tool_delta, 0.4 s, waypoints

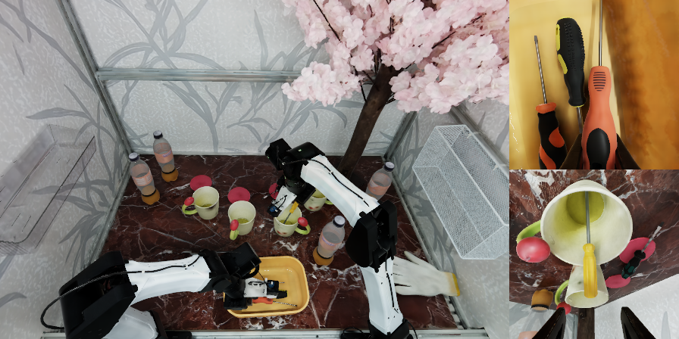R 154 720 543, 20 94 29, -72 -6 69, 50. L 2 851 260, 39 92 -2, -8 1 -100, 25. Camera 886, 2 74 67, 100 -2 0

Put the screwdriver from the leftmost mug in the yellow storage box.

R499499524505503498501 L499500500500500500517
